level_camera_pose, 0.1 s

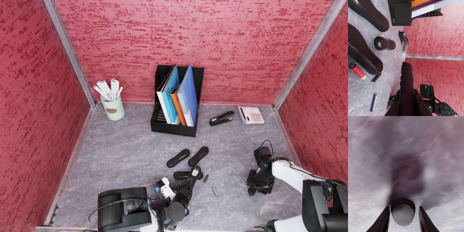R 383 895 325, 0 100 1, 86 0 -52, 42. L 78 801 315, 46 13 88, 6 -99 12, 20. Camera 910, 1 76 65, 100 -1 0
R596724331500600501586500448042 L519700329546513588506401512020

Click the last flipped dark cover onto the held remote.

R596724331500600500586500448000 L519700329546513588506401512000
